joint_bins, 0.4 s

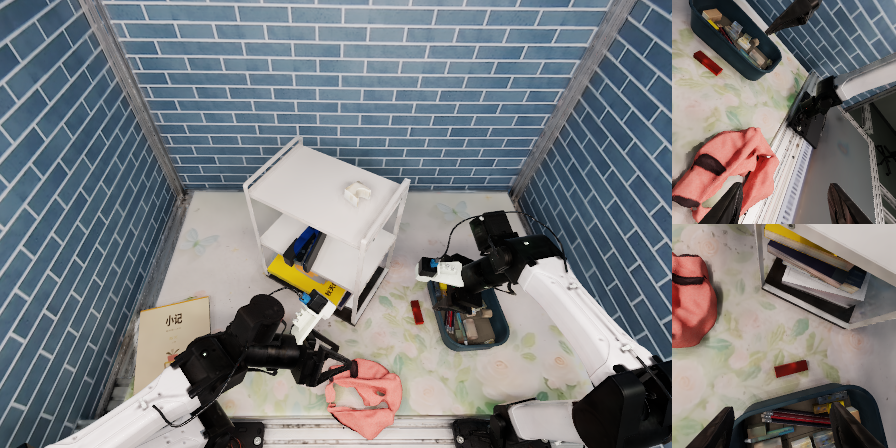R joints 12 78 70 -66 -26 -70, 259 -177 192, 16 48 -86, 99 -11 12, 67. L joints -47 44 35 -23 34 -25, 108 48 219, 6 -90 -43, -70 -35 62, 60. Camera -125 63 893, 64 -2 -77, -1 -100 1

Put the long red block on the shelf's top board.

162 179 140 144 189 135 233 98 105 125 171 58 31 180
